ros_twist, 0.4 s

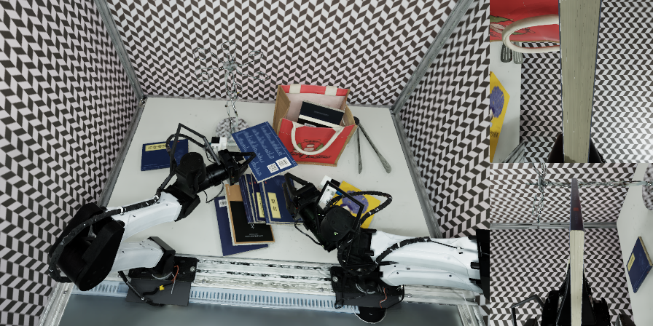R 194 -50 236, 84 55 0, 0 0 -100, 45. L 271 53 236, 54 -84 -1, 1 -1 100, 8. Camera -170 45 867, 55 3 -83, 6 -100 0

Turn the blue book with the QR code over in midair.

right_twist: {linear: {x: 0.040, y: 0.029, z: 0.011}, angular: {x: 0.04, y: 0.01, z: -0.13}}
right_gripper: {position: 0.046}
left_twist: {linear: {x: 0.000, y: 0.000, z: 0.000}, angular: {x: 0.00, y: 0.00, z: 0.00}}
left_gripper: {position: 0.000}
